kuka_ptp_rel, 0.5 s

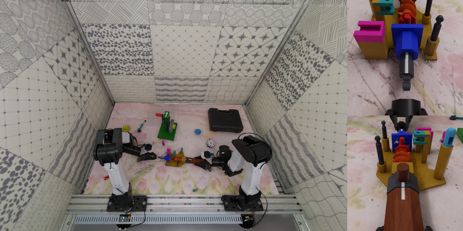R joints 17 115 15 66 -61 -31, 223 -83 24, 13 96 -27, 99 -13 0, 32. L joints 7 113 53 -50 58 114, 252 192 28, -9 -87 -49, -100 10 2, 24. Camera -116 76 888, 64 -1 -77, 0 -100 2

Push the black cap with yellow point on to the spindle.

R: GRIP(0.0)
L: PTP_REL {A1 -1.21, A2 -0.23, A3 -0.45, A4 1.00, A5 1.05, A6 -0.56}
L: GRIP(0.0)
